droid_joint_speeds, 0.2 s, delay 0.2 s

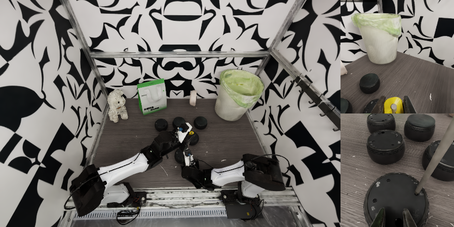R joints 76 94 30 19 49 35, 201 -12 57, 83 27 -48, 32 -95 2, 22. L joints -51 71 42 24 5 2, 245 -32 269, 53 -84 -13, -85 -53 -1, 22. Camera -129 98 898, 63 -3 -78, -2 -100 2

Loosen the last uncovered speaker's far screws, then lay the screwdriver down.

[0.00, 0.00, 0.00, 0.00, 0.00, 0.00, 0.77, 0.00, 0.00, 0.00, 0.00, -0.01, 0.00, 1.00]
